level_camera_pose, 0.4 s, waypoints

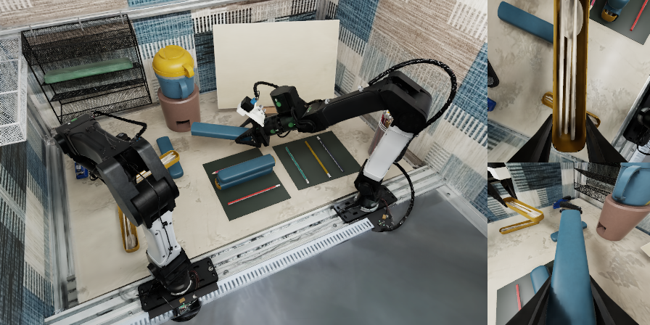R -9 703 755, -89 45 11, 13 1 99, 47. L -315 708 564, 23 94 27, 75 1 -67, 41. Camera 851, 0 74 67, 100 0 0
R498676439411545511513501599047 L421677391523594527575501433041

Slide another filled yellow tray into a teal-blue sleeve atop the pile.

R511682432414547480478501598001 L422675404535592519548500412000
